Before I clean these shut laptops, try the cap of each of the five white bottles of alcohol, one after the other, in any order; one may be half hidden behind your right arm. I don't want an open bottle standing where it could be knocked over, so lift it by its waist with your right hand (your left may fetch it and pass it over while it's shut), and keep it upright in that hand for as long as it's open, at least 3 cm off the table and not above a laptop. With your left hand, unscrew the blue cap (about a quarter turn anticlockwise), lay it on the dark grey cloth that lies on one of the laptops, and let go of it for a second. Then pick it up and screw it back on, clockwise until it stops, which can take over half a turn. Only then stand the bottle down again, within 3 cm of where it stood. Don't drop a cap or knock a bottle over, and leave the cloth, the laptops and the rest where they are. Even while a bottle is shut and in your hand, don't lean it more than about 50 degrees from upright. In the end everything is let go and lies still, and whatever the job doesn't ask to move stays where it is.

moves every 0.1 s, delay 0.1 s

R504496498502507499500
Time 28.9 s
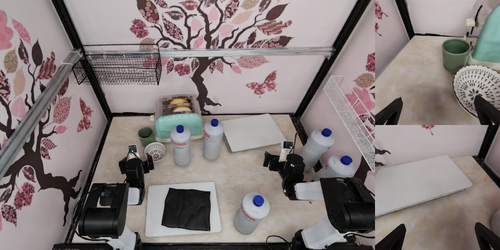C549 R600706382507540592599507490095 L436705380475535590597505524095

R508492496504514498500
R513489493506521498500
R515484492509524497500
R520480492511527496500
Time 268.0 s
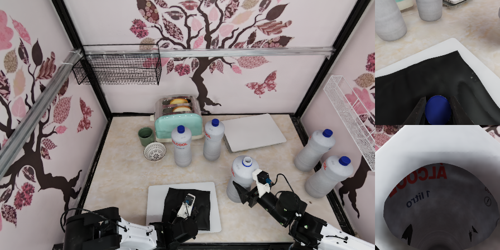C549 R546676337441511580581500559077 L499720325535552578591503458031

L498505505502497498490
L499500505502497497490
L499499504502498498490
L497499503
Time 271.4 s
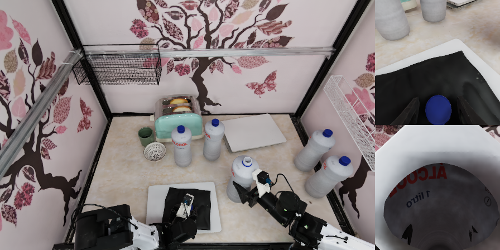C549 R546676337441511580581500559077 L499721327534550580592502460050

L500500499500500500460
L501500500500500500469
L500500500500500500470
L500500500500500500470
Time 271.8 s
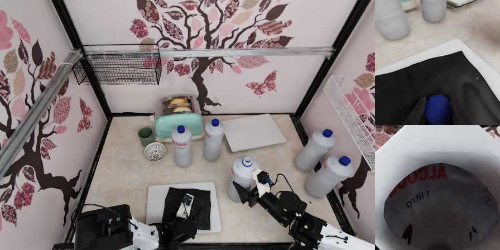C549 R546676337441511580581500559077 L499721327534550580592502460031

hold
L500495500
L500491500
L504474501
L508460504
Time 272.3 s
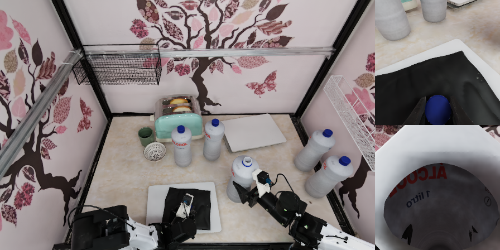C549 R546676337441511580581500559077 L498719327533550580592502460031

L517445509500503500490
L520442513499504504490
L521446514497507507490
L524448513496509508490
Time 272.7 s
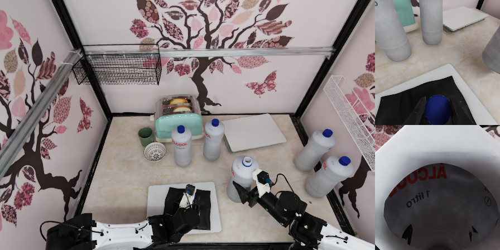C549 R546676337441511580581500559077 L505698332536545582592498461031

L525447513496511507490
L527444512496512506490
L528444512496512506490
L529445511497513505490
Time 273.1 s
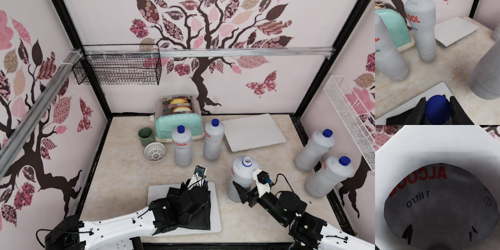C549 R546676337441511580581500559077 L513678339539547579590500456031

L530445509497513505490
L530444508497513504490
L531441508497513503490
L530441507498512503490
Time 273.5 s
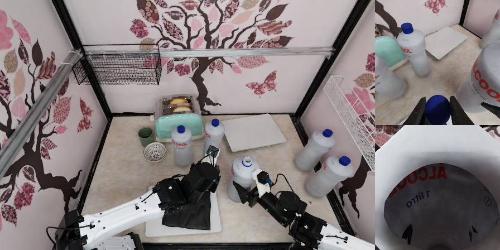C549 R546676337441511580581500559077 L523658344545548575585501448031

L532443504498512502490
L535445500498512502490
L537461492497510503490
L538476483497508503490
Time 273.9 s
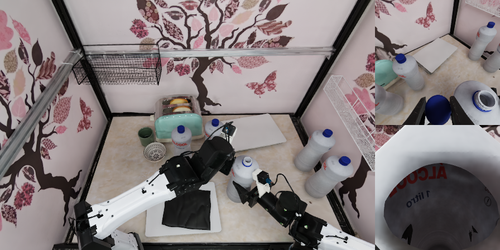C549 R546676337441511580581500559077 L534638348551547572581501442031

L536490477497506504490
L532503476497503503490
L524507481
L517508485
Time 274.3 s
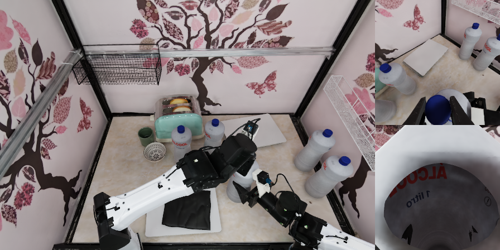C549 R546676337441511580581500559077 L546638341553551568577504437031

L510507491499498498490
L506508496500498497490
L504509498500498497490
L504507498500499496490
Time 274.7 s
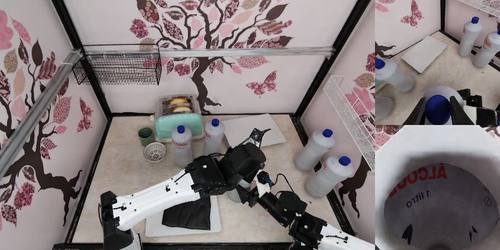C549 R545676337441512580580500560077 L548643339551552568578505438031

L503502497500500496490
L502497498500500495490
R500497499 L501495498500500495490
R500497499 L501498497500500495490
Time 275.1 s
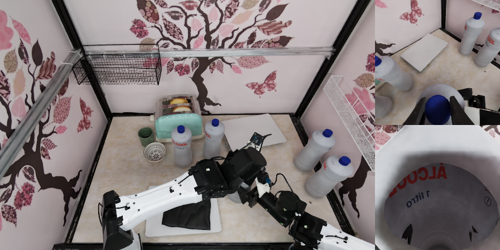C549 R546677337442512580581500559077 L548646339550552569579505439031

R500497499 L500500497500501496490
R500497499 L500502497500501497490
R500497500 L501502496
R500496500 L501501496
